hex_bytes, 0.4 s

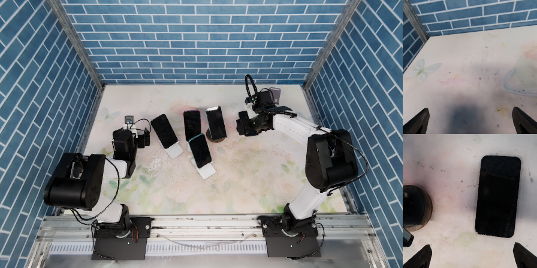R 211 769 535, -17 89 43, 96 5 26, 92. L -294 765 514, -13 37 92, 99 14 9, 93. Camera 854, 0 84 54, 100 0 0

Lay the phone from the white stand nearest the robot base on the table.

72668966888B93D76D00D800800800800800800000
